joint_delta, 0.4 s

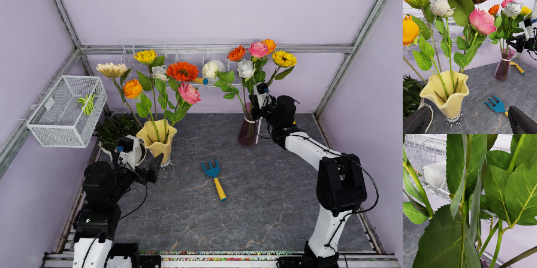R joints 13 110 81 24 -15 -13, 567 -137 280, 89 45 -8, 45 -87 20, 4. L joints 0 34 43 -18 23 3, 260 233 325, 91 -40 -15, -40 -92 1, 88. Camera -139 64 889, 64 0 -77, 0 -100 0

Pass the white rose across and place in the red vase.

R501499500498499500522 L500500500500500500501
